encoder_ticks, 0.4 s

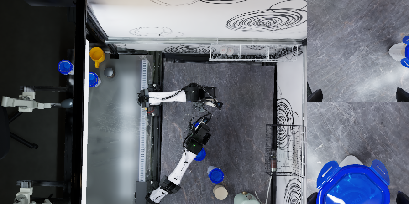R joints 60 128 125 -69 6 -4, 270 127 157, 24 24 -94, 88 -47 11, 93. L joints 6 78 90 -79 11 27, 289 302 272, 39 -16 -91, -39 -92 -1, 94. Camera 23 256 2016, -1 2 -100, 100 2 -1
2729,3501,3474,1268,2111,2001,93,2120,2938,3068,1151,2172,2352,94

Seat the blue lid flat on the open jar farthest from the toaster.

2718,3456,3457,1299,2095,1995,95,2045,2918,2986,1179,2174,2394,95
